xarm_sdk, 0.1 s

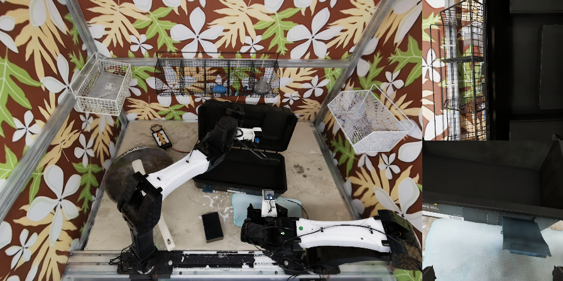R 171 -136 125, 82 -6 -57, -3 -100 6, 95. L 450 -40 321, 90 -39 -18, -18 4 -98, 95. Camera -116 69 887, 63 0 -78, 0 -100 0
right.set_servo_cartesian([170.9, -136.2, 125.0, 174.1, -54.7, 3.0])
right.set_gripper_position(849)
left.set_servo_cartesian([450.0, -39.7, 321.2, -100.6, -1.9, -112.9])
left.set_gripper_position(846)

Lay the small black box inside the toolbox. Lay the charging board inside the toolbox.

right.set_servo_cartesian([127.4, -109.0, 119.2, 177.4, -48.9, -2.2])
right.set_gripper_position(850)
left.set_servo_cartesian([449.4, 39.3, 252.7, -105.9, -13.5, -97.1])
left.set_gripper_position(850)
